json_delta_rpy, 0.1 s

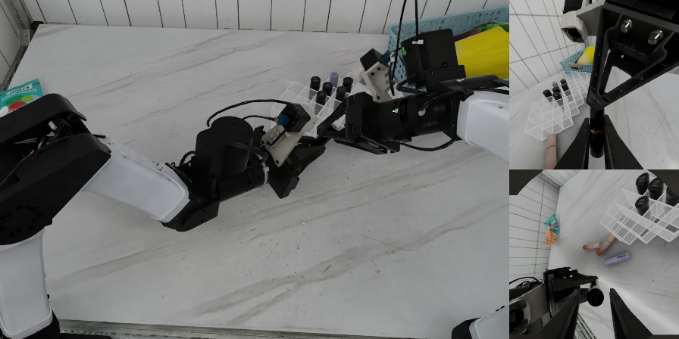R 330 -115 149, 28 70 -65, 23 -71 -67, 44. L 320 -84 122, 57 -79 -23, -82 -57 -8, 19. Camera -149 -21 728, 57 4 -82, 6 -100 -1

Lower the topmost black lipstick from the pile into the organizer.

{"right": {"rotation": {"roll": 0.1, "pitch": -0.1, "yaw": 0.3}, "grip": 0.11}, "left": {"grip": 0.12}}
